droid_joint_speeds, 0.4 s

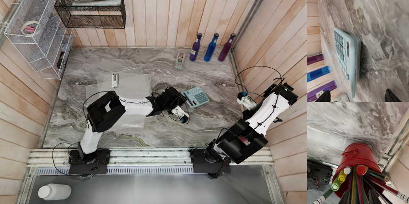R joints -49 73 68 -83 -1 -71, 130 -455 164, 2 0 -100, 37 -93 0, 23. L joints -60 120 73 8 1 90, 277 -175 63, 39 -69 -61, -30 53 -79, 68. Camera -165 -12 924, 46 -1 -89, -1 -100 0

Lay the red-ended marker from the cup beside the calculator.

[0.02, 0.01, -0.02, 0.04, 0.01, 0.15, 0.77, 0.00, 0.01, 0.01, -0.02, -0.01, 0.00, 0.26]
